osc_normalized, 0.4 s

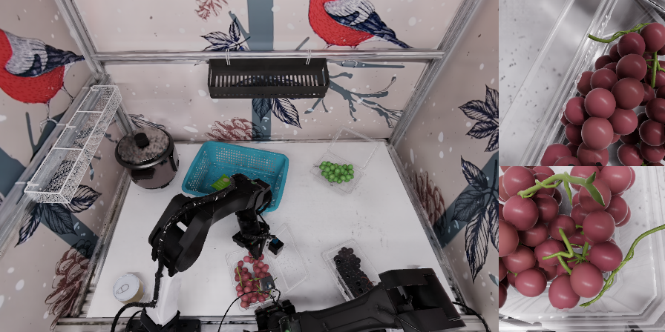R 57 10 47, 58 18 -79, 29 -96 0, 48. L 202 42 65, -47 -21 -86, -68 71 19, 8. Camera -118 61 885, 64 0 -77, -1 -100 -1

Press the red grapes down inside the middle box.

[0.000, 0.000, 0.000, 0.000, 0.000, 0.000, -0.09, -0.002, 0.003, -0.001, 0.000, 0.000, 0.000, 0.82]
